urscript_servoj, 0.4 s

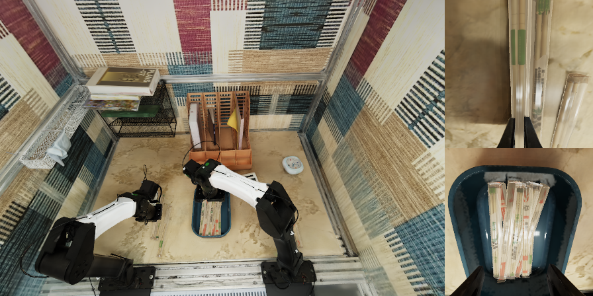R joints 50 113 97 -71 5 50, 263 -16 116, 9 -1 -100, -1 -100 1, 70. L joints -17 81 38 -36 -3 -17, 233 244 18, 16 0 -99, 1 -100 0, 9. Camera -112 -59 915, 63 -1 -77, -3 -100 -1
servoj([0.8773, 1.9723, 1.6945, -1.2358, 0.0936, 0.8809]) # right
rq_move(61) # right
servoj([-0.2969, 1.4177, 0.6585, -0.6339, -0.0487, -0.2885]) # left
rq_move(231) # left

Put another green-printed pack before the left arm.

servoj([0.9128, 1.8963, 1.5578, -1.1637, 0.1171, 0.9171]) # right
rq_move(175) # right
servoj([-0.2969, 1.4159, 0.6581, -0.6339, -0.0487, -0.2885]) # left
rq_move(189) # left
